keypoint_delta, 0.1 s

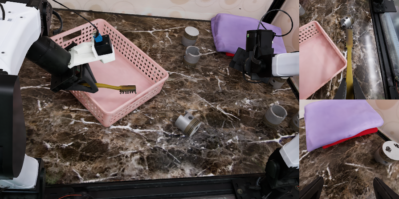R 469 614 724, 38 60 70, 89 -2 -47, 80. L -34 506 446, 70 71 9, 13 -1 -99, 10. Camera 703, 15 76 64, 98 -19 0

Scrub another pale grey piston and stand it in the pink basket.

R564500501517493506514496484 L500500500499500509502499490
